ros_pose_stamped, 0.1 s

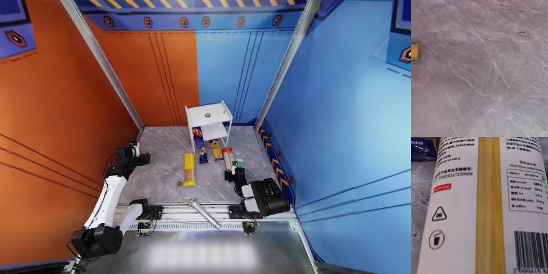R 270 -265 13, 78 9 -62, 11 -99 0, 95. L 284 345 211, 72 10 -69, 14 -99 0, 87. Camera -127 -67 890, 65 0 -76, -1 -100 -1
right_pose: {position: {x: 0.2701, y: -0.2646, z: 0.0131}, orientation: {x: -0.898, y: -0.051, z: -0.437, w: 0.026}}
right_gripper: {position: 0.0954}
left_pose: {position: {x: 0.2839, y: 0.3454, z: 0.2110}, orientation: {x: -0.916, y: -0.066, z: -0.394, w: 0.027}}
left_gripper: {position: 0.0873}

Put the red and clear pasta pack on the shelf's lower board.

right_pose: {position: {x: 0.2694, y: -0.2666, z: 0.0081}, orientation: {x: -0.898, y: -0.051, z: -0.436, w: 0.023}}
right_gripper: {position: 0.0962}
left_pose: {position: {x: 0.2840, y: 0.3455, z: 0.2111}, orientation: {x: -0.916, y: -0.066, z: -0.394, w: 0.027}}
left_gripper: {position: 0.0874}
